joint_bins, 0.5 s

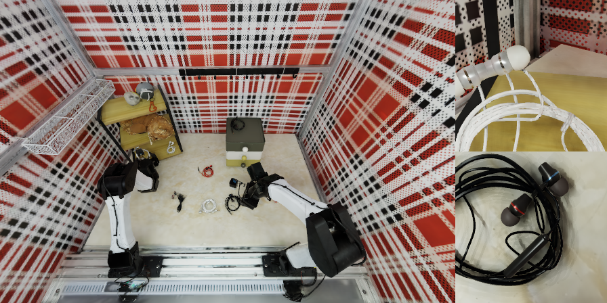R joints 23 85 49 -39 -15 -42, 258 -148 62, 14 35 -93, 91 -41 -2, 52. L joints 6 139 60 72 -29 -2, 537 438 42, 82 56 -10, 56 -83 -2, 68. Camera -51 -69 794, 64 0 -77, -1 -100 -1

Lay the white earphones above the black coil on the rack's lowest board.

128 128 128 128 128 128 156 129 128 128 128 129 128 96
